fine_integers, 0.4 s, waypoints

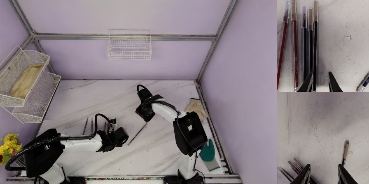R 359 -97 83, 22 21 -95, -60 -74 -31, 46. L 236 65 31, 50 -1 -86, 0 -100 2, 22. Camera -117 -57 906, 63 -2 -78, -1 -100 1
35935,-9683,8264,-26868,9655,-2025,4612,23623,6467,3075,30165,121,8174,2239

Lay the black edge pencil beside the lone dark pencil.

35906,-9697,8230,-26868,9655,-2025,4591,23299,6754,1272,30748,-80,7833,2377
